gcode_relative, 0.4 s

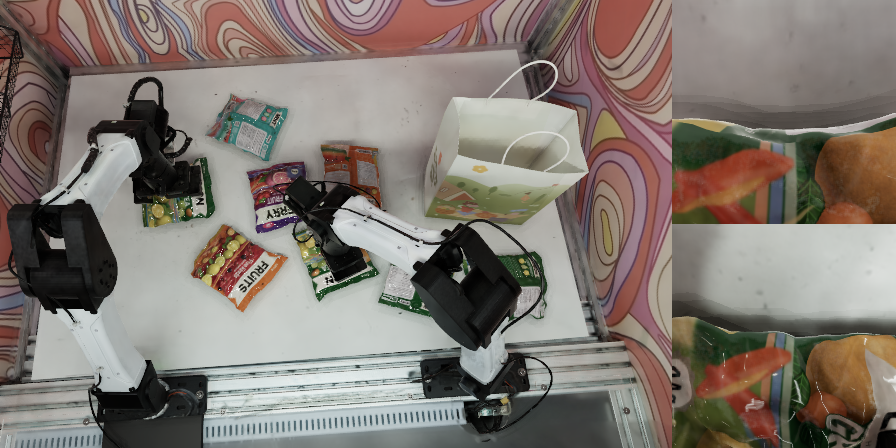R 254 -58 20, -2 -1 -100, -92 -40 2, 84. L 405 276 21, -2 0 -100, 9 -100 -1, 88. Camera 31 -43 890, 31 -2 -95, -7 -100 0

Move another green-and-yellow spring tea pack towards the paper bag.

T1 G91 G1 X-0.3 Y0.9 Z3.6 A-0.3 B0.3 C0.0 S76.9
T2 G91 G1 X0.1 Y0.4 Z3.8 A0.0 B0.0 C-0.1 S85.9
